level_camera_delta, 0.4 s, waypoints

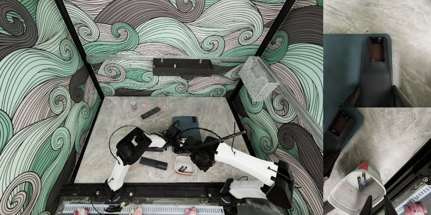R 215 770 247, 8 100 6, 64 -1 -77, 18. L 181 880 384, 75 66 -2, -2 0 -100, 45. Camera 901, 1 77 64, 100 -2 0

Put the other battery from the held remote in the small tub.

R501499501500500500499 L498503499500499502496
